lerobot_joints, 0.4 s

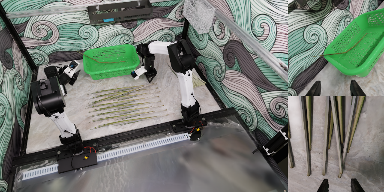R joints 21 114 87 -64 0 -75, 345 -168 68, 0 0 -100, 99 11 0, 32. L joints 9 87 35 39 40 42, 413 256 190, 83 -53 -16, -52 -65 -54, 41. Camera -509 94 929, 63 -17 -75, -26 -97 0
{"right_j1.pos": 20.9, "right_j2.pos": 114.1, "right_j3.pos": 87.5, "right_j4.pos": -64.2, "right_j5.pos": -0.1, "right_j6.pos": -74.8, "right_grip.pos": 34, "left_j1.pos": 9.1, "left_j2.pos": 86.5, "left_j3.pos": 35.3, "left_j4.pos": 38.6, "left_j5.pos": 40.2, "left_j6.pos": 41.7, "left_grip.pos": 44}

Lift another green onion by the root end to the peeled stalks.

{"right_j1.pos": 22.1, "right_j2.pos": 116.6, "right_j3.pos": 87.2, "right_j4.pos": -61.8, "right_j5.pos": -0.1, "right_j6.pos": -80.7, "right_grip.pos": 34, "left_j1.pos": 9.1, "left_j2.pos": 86.2, "left_j3.pos": 34.9, "left_j4.pos": 38.9, "left_j5.pos": 40.3, "left_j6.pos": 41.5, "left_grip.pos": 45}
